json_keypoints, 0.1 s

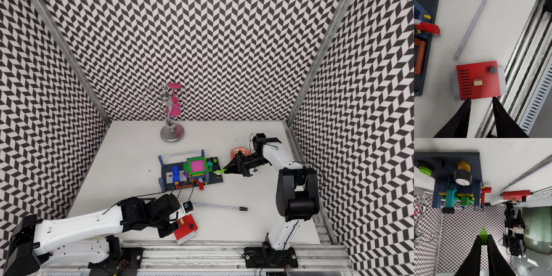R 307 -142 153, -7 87 -49, -99 -11 -6, 11. L 109 68 92, 17 -36 -92, -92 -39 -2, 35. Camera -107 -60 880, 63 0 -77, 0 -100 -1
{"right": {"points": [315.3, -246.2, 211.2, 322.7, -140.0, 153.7, 291.6, -143.6, 151.7]}, "left": {"points": [89.1, 110.7, 202.7, 83.8, 57.1, 91.9, 134.9, 78.8, 92.9]}}

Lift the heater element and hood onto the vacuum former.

{"right": {"points": [315.4, -246.2, 211.3, 317.1, -140.7, 153.4, 297.3, -142.9, 152.1]}, "left": {"points": [87.2, 120.5, 202.9, 89.5, 57.7, 96.9, 139.3, 83.7, 97.5]}}
